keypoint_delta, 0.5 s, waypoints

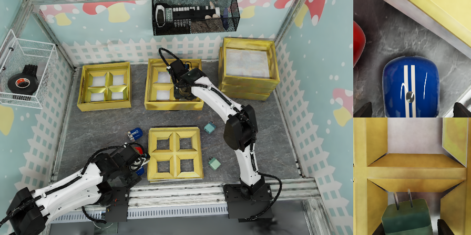R 38 829 548, 1 92 40, 100 0 -2, 45. L -198 945 205, 15 98 11, 59 0 -81, 79. Camera 979, 0 89 45, 100 0 0

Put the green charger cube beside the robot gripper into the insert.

R500500500513500500487500500 L505512504505499506502498503
